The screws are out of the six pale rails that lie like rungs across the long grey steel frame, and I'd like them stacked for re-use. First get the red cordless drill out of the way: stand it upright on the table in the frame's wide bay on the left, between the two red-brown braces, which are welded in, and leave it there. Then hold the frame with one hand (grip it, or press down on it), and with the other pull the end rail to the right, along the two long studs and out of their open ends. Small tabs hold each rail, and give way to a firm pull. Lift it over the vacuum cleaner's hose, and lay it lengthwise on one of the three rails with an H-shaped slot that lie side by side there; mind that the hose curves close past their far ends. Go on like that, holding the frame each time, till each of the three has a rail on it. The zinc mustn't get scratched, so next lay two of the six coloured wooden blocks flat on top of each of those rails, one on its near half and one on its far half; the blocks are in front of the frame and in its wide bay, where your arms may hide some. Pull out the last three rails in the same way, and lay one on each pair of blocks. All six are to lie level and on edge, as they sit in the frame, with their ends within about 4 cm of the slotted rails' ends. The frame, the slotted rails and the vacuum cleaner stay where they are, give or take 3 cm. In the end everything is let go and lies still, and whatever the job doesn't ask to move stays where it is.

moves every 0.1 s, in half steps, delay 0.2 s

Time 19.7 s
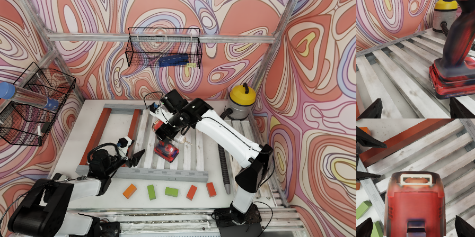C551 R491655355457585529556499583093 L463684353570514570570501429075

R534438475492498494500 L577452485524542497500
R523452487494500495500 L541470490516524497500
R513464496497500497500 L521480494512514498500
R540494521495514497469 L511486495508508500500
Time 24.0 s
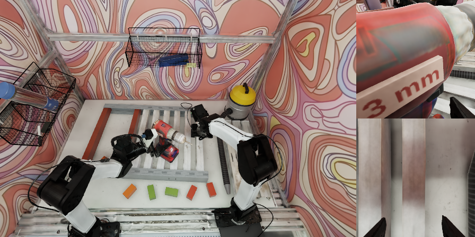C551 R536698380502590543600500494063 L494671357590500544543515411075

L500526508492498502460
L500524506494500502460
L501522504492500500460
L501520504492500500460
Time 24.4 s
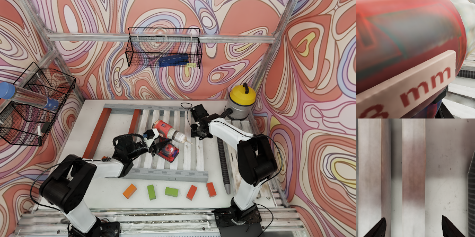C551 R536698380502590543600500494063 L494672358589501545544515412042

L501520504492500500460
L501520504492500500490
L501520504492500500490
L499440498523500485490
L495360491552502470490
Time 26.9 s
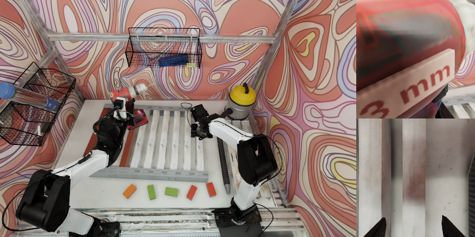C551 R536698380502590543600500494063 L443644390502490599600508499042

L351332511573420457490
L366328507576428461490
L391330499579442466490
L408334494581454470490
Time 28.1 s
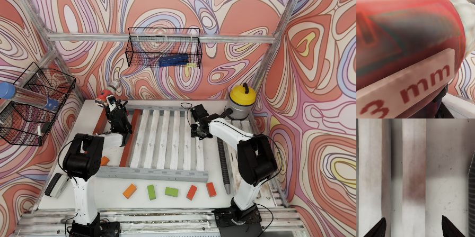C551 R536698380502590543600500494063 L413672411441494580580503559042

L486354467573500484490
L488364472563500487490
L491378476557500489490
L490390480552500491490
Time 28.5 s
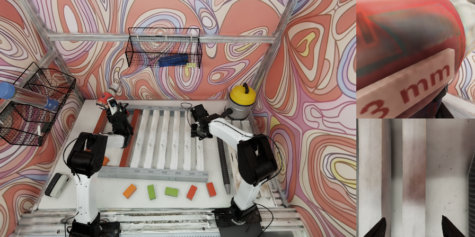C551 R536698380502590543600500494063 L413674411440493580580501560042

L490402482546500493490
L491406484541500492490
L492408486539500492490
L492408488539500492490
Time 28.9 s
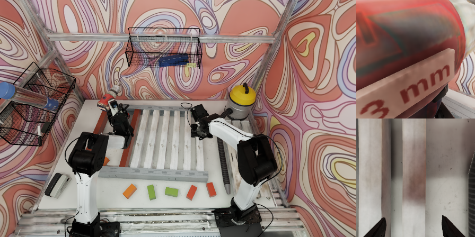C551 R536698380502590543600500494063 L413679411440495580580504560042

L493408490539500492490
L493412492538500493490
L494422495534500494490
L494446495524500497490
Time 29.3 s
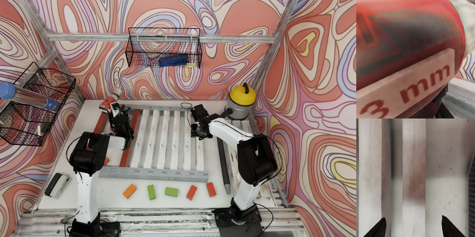C551 R536698380502590543600500494063 L413685411440501580580510559042

L494470495514500498490
L494492495506500500490
L492510494501500502490
L491528492494500502490
L491526492
L489526491
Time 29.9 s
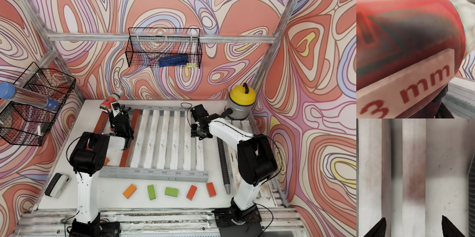C551 R536699380502590543600500494063 L414685411442501581581512558042

L489526491
L489526491
L486524489
L486524489
L489524491
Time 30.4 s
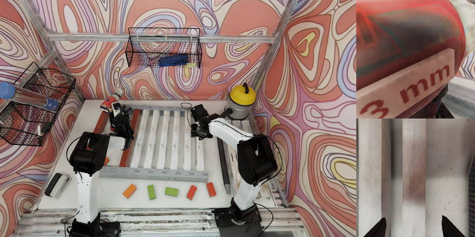C551 R536699380502590543600500494063 L414685411442501582581513557042

L489524493
L490524495496496499490
L491524497496496499490
L491524497494496500490
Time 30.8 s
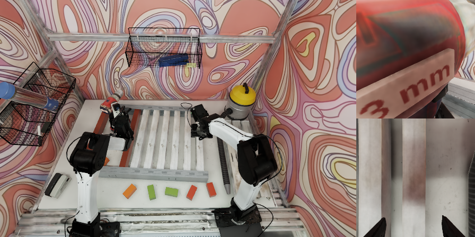C551 R536699380502590543600500494063 L414685410443500582581512557042

L491524497494496500490
L491524497493496498490
L491524497493496498490
L500498500497500503490
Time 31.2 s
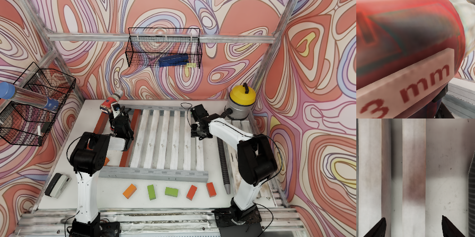C551 R536699380502590543600500494063 L414685410442499582581512557042

L507472504500502508490
L507474504500502508539
L507476504500502508539
L505474503502502506533
L507470504504502505500
L509470503504502505500
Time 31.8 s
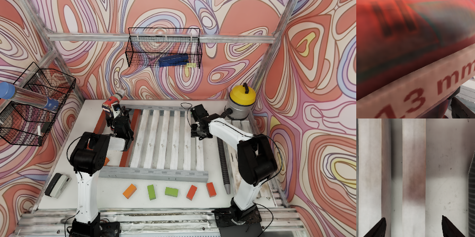C551 R536699380502590543600500494063 L413685410442500582581513557080

L510470505504502505500
L510470505504502505500
L519470486
L526470469505498503500
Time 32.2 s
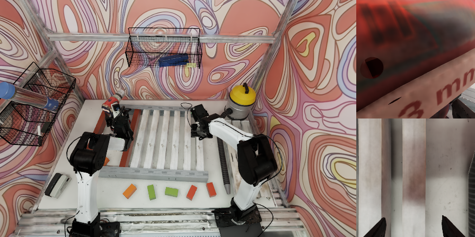C551 R536699380502590543600500494063 L413685410442500582581514557080

L538472447502496501500
L547468434504494499500
L550462431505496496500
L548460431505496496500
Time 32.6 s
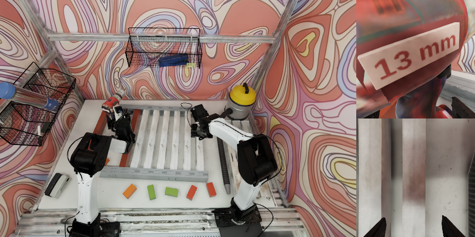C551 R536699380502590543600500494063 L418687405442501582580517557080

L537466443505498496500
L530472455505498496500
R499500498 L504502457486512494478
R501502496 L481532451464524490478
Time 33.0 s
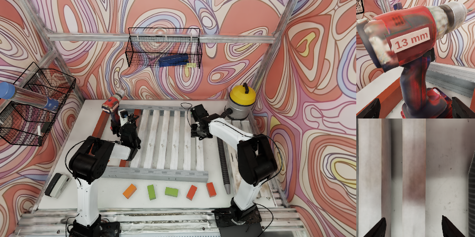C551 R536699380502590543600500494063 L425685397443502582581518556080

R501502496 L452550425445536485487
R499500496 L434558411435544478500
R498496499 L425570395428548476500
R498496501 L431578389424550475500
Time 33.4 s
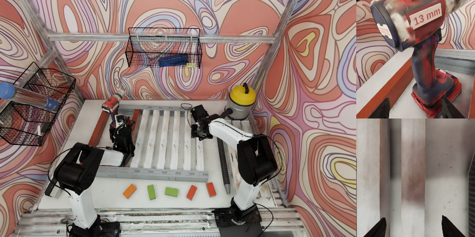C551 R536699379502591542600500494063 L418688385452520585587525543058

R498496501 L435584382423550473500
R500496500 L435588373423548473500
R500496500 L435580382432540475500
R500496500 L441568393441532476500
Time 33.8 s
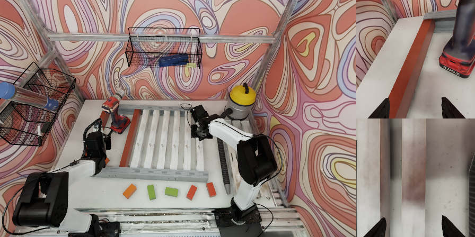C551 R536699379502591542600500494063 L398694368467551580594524524058

R499494502 L464550423456524480500
R499492502 L475524451473516485500
R499492502 L497500482489514491500
R499492504 L509492495496512495500
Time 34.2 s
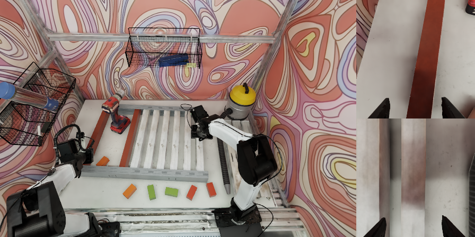C551 R536700378503591541600500494063 L385703353476572565597519514058

R499494502 L513490500499510496500
R501496502 L509488503501506496500
R501496502 L507486504503506497500
R501498502 L506484505503504497500
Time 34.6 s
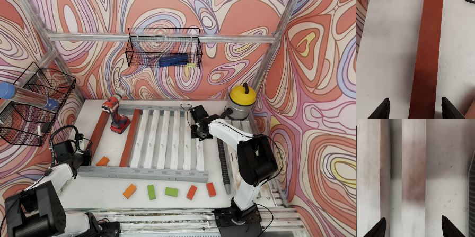C551 R536699378502591542600500495063 L385704352480574564598518510058

L504486505
L501486504
L501490502
L500496500
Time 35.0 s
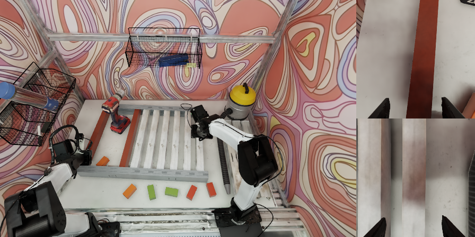C551 R536699379502591542600500495063 L386703353482574565598517508058

hold
hold
hold
R498514507501500502500 L507512515502510493500
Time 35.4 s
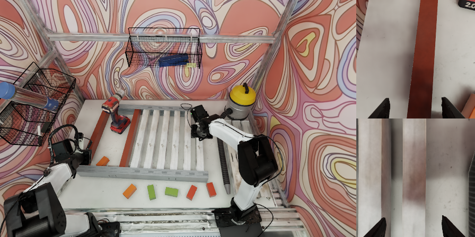C551 R536699379502590543600500495063 L386702353482573566598517508058

R493526512505498503500 L514522533506518484500
R493544512504498505500 L513538544504522478500
R495558510 L512550548503524474500
R495566510 L506548542502520479500
R496572507 L501542537501516483500
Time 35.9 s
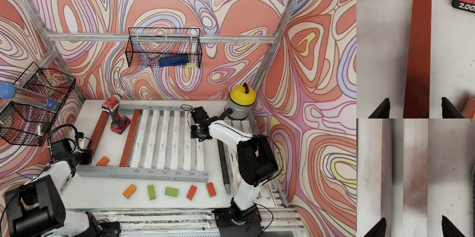C551 R536702379501589545600502495063 L387707357494575566600507501058

R500572500494498502500 L502526527503510489500
R503566495492498500500 L503514518505506494500
R499548498492498500500 L505506511503504497500
R500534500 L504506507
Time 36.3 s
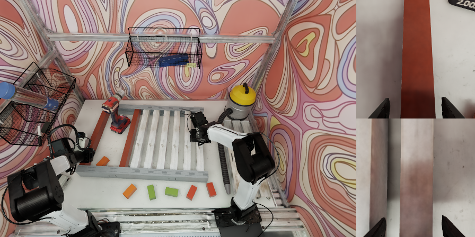C551 R535710379500590544600502495063 L387712360503575566600500496058

R502526499494500500460 L504510505501502498460
R502522499496500499460 L504510505502502499460
R503522497494500500460 L503510503500502500460
R501522498494498500466 L501510502500500500471
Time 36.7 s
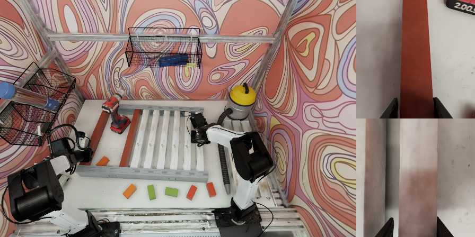C551 R535712379500590544600502495041 L387711361504575567600499495035

R501522498494498502466 L499510502500500500470
R501522498494498502466 L499510502500500500470
R529518498494502487490 L508554464477496494490
R556514498496506472490 L517596424455492490490
R584516494494510466490 L475586430459480504490
R612516491493514462490 L437574435465468515490
R614502503498516467490 L474550462478484504490
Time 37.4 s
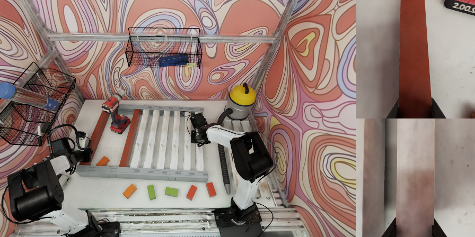C551 R536712379501590544600501495035 L387711361504574567600500494030

R619488514505518469490 L511528488490500495490
R619490514505518469490 L511530486490500495490
R617490513506518465490 L508530485490500495490
R615490514506520463490 L506532484488498495490
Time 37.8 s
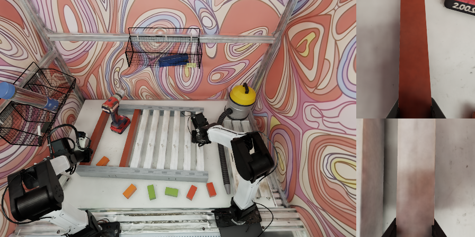C551 R536712380498590544600504496035 L387711361504574567600500494030

R615492514505520461490 L506532484488498495490
R615490514505520461490 L506532484488498495490
R615490514505520461490 L506532484488498495490
R614490512505520461490 L504532484488498495490
R614492512505520461490 L506532484488498495490
R619518473484514440490 L465556454473480508490
R626544433463508419490 L423580425460462518490
R629542436465510417490 L426578428460464518490
R632538439467510418490 L427574430462464518490
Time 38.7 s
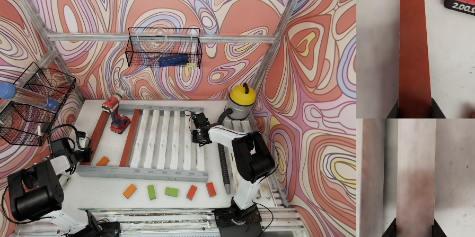C551 R536712380499590544600503496035 L387711361504574567600500494030

R627538443470510430490 L427574430462464518490
R626538446472512433490 L427574430462464518490
R607524474486514460490 L440576432462468513490
R589510503502516487490 L453576435463474509490
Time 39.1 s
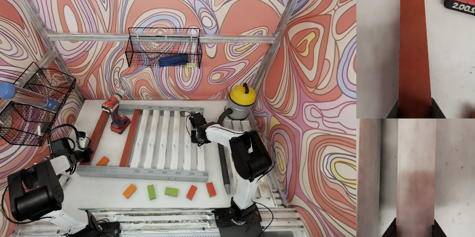C551 R537712380505590544600496496035 L387711361504574567600500494030

R599500510506518484490 L482552462477486501490
R611490515508520479490 L511528488490500495490
R602490513505524475490 L509530487490500495490
R588490513508524477490 L506530486490498495490
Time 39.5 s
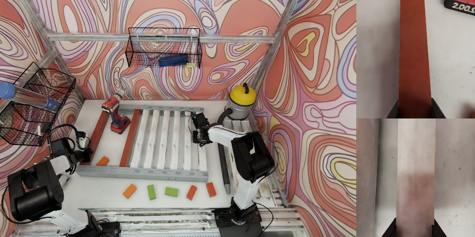C551 R539712380503590545600498498035 L387711361504574567600500494030

R573490514508522479490 L506532484488498495490
R565490514509520481490 L506532484488498495490
R565490514509520481490 L506532484488498495490
R560490513509520481490 L504532484488498495490
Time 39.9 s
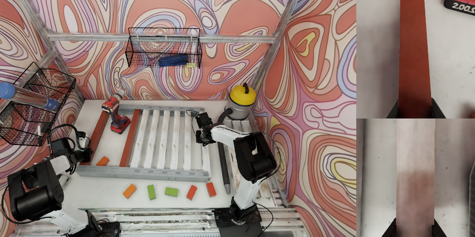C551 R543712380505590544600496496035 L388711361504574567600500494030

R556490512507518483490 L506532484488498495490
R546490513507516483490 L506532484488498495490
R539490513508516485490 L506532484488498495490
R536492514509514487490 L504532484488498495490
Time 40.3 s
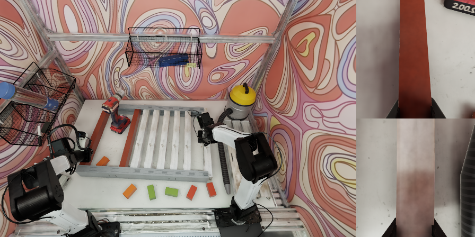C551 R546712379508590544600494494035 L388711361504574567600500494030

R532492516509514487490 L506532484488498495490
R529492514509514489490 L506532484488498495490
R529492514509514489490 L504532484488498495490
R517494495499496502490 L504532484488498495490
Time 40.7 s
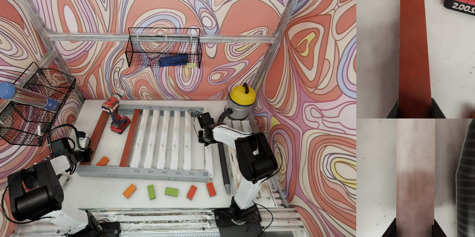C551 R547711379510590543600492494035 L388711361504574567600500494030

R507496473490478516490 L506532484488498495490
R513494473493480517490 L506532484488498495490
R498490480495480518490 L506532484488498495490
R471466473492478515490 L506532484488498495490
R459442462487476512490 L506532484488498495490
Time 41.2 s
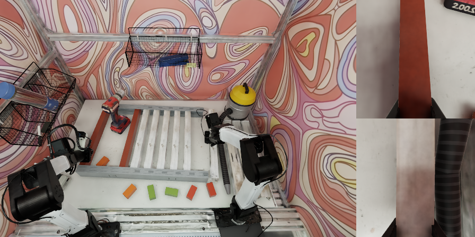C551 R557712377509591541599494490035 L388711361504574567600500494030

R460404456491478511490 L504532484488498495490
R463372461497478511490 L504532484488498495490
R491378455504472513490 L506532484488498495490
R520400442506466513490 L506532484488498495490
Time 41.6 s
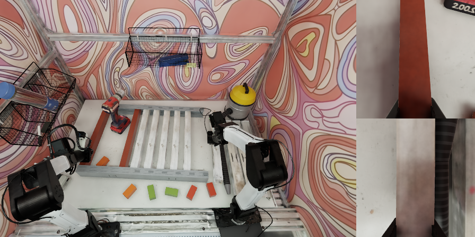C551 R557705373507592538600495493035 L388711361504574567600500494030

R554446429501466510490 L506532484488498495490
R567484424497464509490 L506532484488498495490
R568512442496464507490 L506532484488498495490
R567518465500464508490 L506532484488498495490
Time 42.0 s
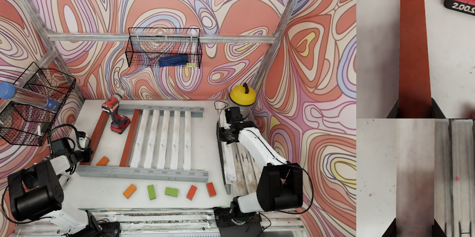C551 R569689367505589545600497495035 L388711361504574567600500494030

R572516489506468507490 L504532484488498495490
R578510504512470505490 L506532484488498495490
R586510510515474502490 L504532484488498495490
R589516511513478500490 L506532484488498495490
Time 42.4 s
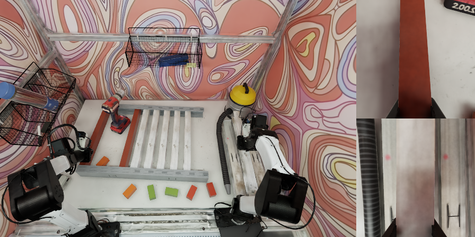C551 R594694357508591541600495493035 L388711361504574567600500494030

R562524506507480504490 L506532484488498495490
R534528502505482509490 L506532484488498495490
R498514515507478510490 L506532484488498495490
R475502526512476511490 L506532484488498495490
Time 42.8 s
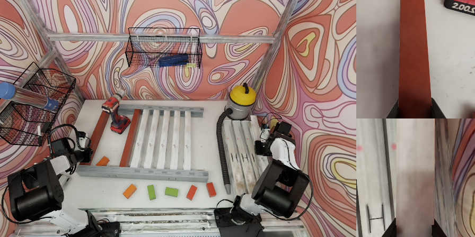C551 R613699352513592538599492487035 L388711361504574567600500494030

R462494532514474511490 L504532484488498495490
R458494534514476511490 L506532484488498495490
R459494531512478511490 L506532484488498495490
R462492532512480511490 L506532484488498495490
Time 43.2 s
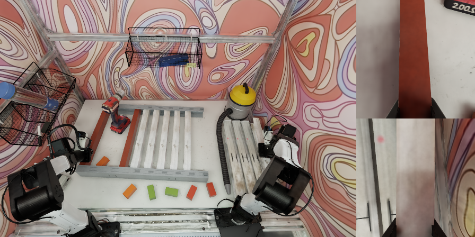C551 R614700351512592538599491489035 L388711361504574567600500494030

R465492529512482511490 L506532484488498495490
R470492526509486510490 L506532484488498495490
R479494519507490508490 L506532484488498495490
R487496512504494505490 L506532484488498495490
